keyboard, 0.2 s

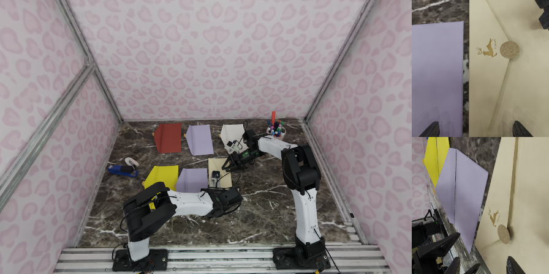R 94 829 481, -80 55 -24, 51 84 19, 41. L 25 852 373, -7 74 67, 99 10 0, 68. Camera 890, 0 77 63, 100 0 0

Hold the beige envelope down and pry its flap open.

R> a1 f4 L> d1 f5
